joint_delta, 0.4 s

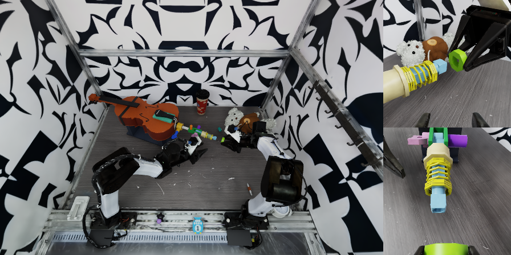R joints -10 91 58 -34 -59 -67, 350 -219 157, 36 80 -47, 92 -38 6, 33. L joints -49 110 48 56 10 2, 310 -109 157, 50 -86 -11, -87 -50 -1, 35. Camera -137 -39 897, 61 -1 -79, 0 -100 1

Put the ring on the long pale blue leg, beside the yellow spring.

R521500495519468542467 L500500500500500500501
